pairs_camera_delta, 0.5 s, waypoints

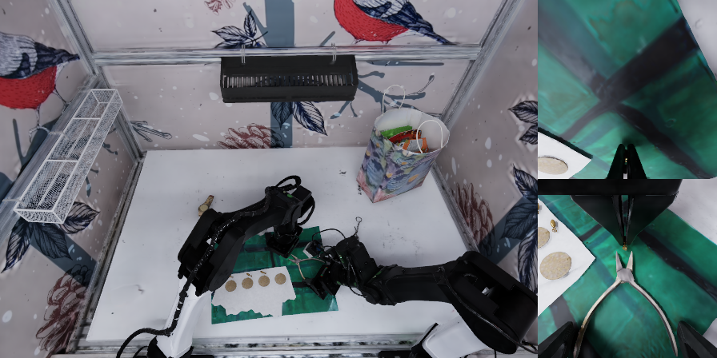R 133 266 905, -58 13 80, 57 -63 52, 92. L 51 221 940, 6 67 74, 56 -63 53, 4. Camera 886, -1 -64 -77

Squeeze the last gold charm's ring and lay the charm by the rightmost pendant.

R: grip=-7 | L: position x=+0 y=+5 z=+1 rotation rx=-0.4 ry=+0.1 rz=-0.8 grip=-3
